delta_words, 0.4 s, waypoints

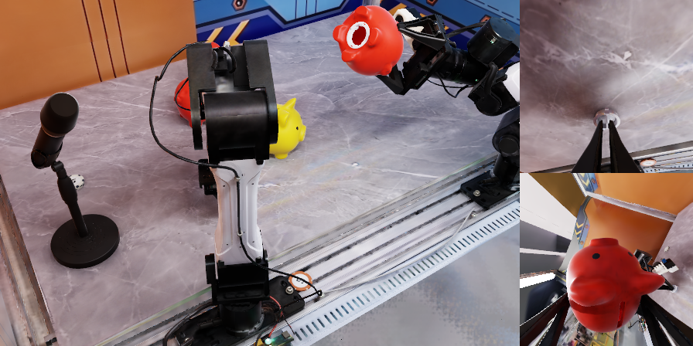R 218 443 824, -92 -33 -20, -38 89 24, 93. L -59 690 693, 0 100 -3, 99 1 11, 10. Camera 712, 0 66 75, 100 0 0

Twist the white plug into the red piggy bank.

R right 0 tipaway 0 close 40 L down 10 away 1 tipaway 0 close 1
